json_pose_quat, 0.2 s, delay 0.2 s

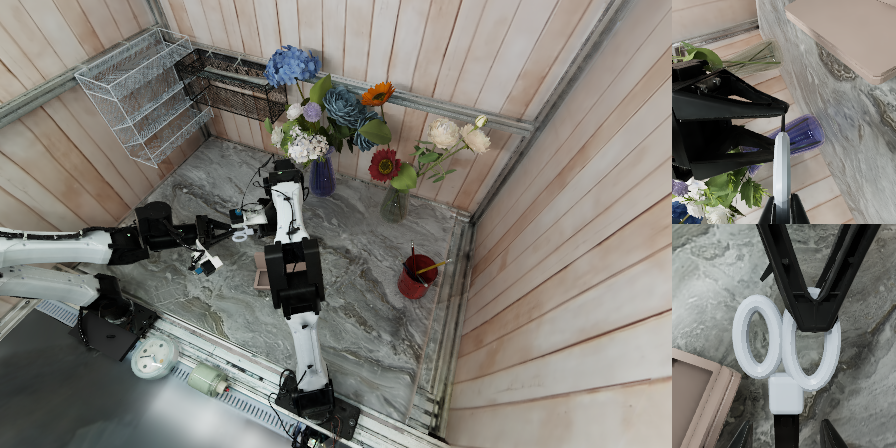R 325 17 151, -21 56 -80, 74 63 24, 37. L 284 77 169, 67 -67 -33, -4 41 -91, 7. Camera -42 -363 860, 54 21 -82, 38 -93 1
{"right": {"position": [0.325, 0.017, 0.151], "rotation": [0.218, -0.367, -0.875, -0.227], "gripper": 0.037}, "left": {"position": [0.284, 0.077, 0.169], "rotation": [0.290, -0.209, 0.787, -0.502], "gripper": 0.007}}

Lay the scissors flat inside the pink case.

{"right": {"rotation": [0.218, -0.367, -0.875, -0.228], "gripper": 0.000}, "left": {"gripper": 0.000}}
